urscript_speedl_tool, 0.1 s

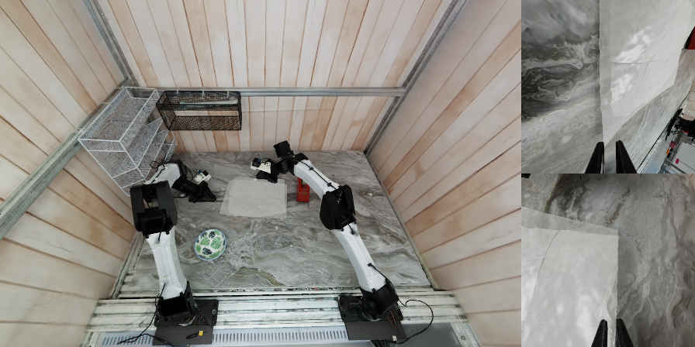R -9 729 576, -75 65 13, 4 -16 99, 9. L -214 743 459, 72 70 -2, 70 -72 -2, 9. Camera 800, 0 78 63, 100 0 0

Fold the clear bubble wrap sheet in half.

speedl(in_tool([0.000, 0.000, 0.000, 0.00, 0.00, 0.00]), a=5) # right
rq_move(231) # right
speedl(in_tool([0.000, 0.000, 0.000, 0.02, -0.01, -0.01]), a=5) # left
rq_move(230) # left
